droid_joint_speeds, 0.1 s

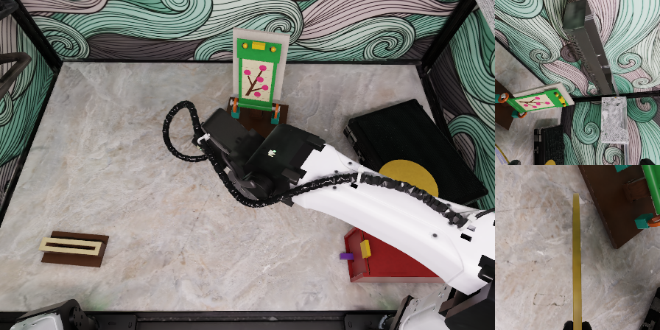R joints 54 100 87 -55 25 -7, 294 -22 180, 54 2 -84, 70 -56 44, 4. L joints 16 69 92 -46 45 -58, 321 270 453, 82 -51 -26, 8 -35 93, 73. Camera 11 -5 708, 47 -1 -88, 0 -100 1

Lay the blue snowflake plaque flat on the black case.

[-0.24, -0.09, -0.18, 0.01, 0.19, -0.12, 1.00, 0.00, 0.00, 0.00, 0.00, 0.00, 0.00, 0.22]
